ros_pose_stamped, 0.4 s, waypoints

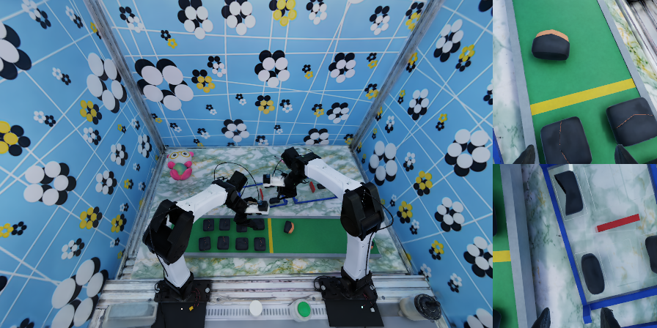R 354 -84 107, -2 35 -93, 99 -10 -6, 39. L 233 24 107, -24 -65 -72, -96 29 6, 63. Camera -112 64 893, 63 0 -77, -1 -100 -1
right_pose: {position: {x: 0.3537, y: -0.0837, z: 0.1073}, orientation: {x: -0.734, y: -0.655, z: -0.114, w: 0.140}}
right_gripper: {position: 0.0386}
left_pose: {position: {x: 0.2332, y: 0.0245, z: 0.1067}, orientation: {x: 0.561, y: -0.737, z: 0.202, w: 0.317}}
left_gripper: {position: 0.0630}

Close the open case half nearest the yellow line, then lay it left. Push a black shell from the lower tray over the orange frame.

right_pose: {position: {x: 0.4293, y: -0.0694, z: 0.0820}, orientation: {x: -0.652, y: -0.723, z: -0.128, w: 0.190}}
right_gripper: {position: 0.0375}
left_pose: {position: {x: 0.2371, y: -0.0706, z: 0.0977}, orientation: {x: 0.537, y: -0.753, z: 0.211, w: 0.317}}
left_gripper: {position: 0.0628}
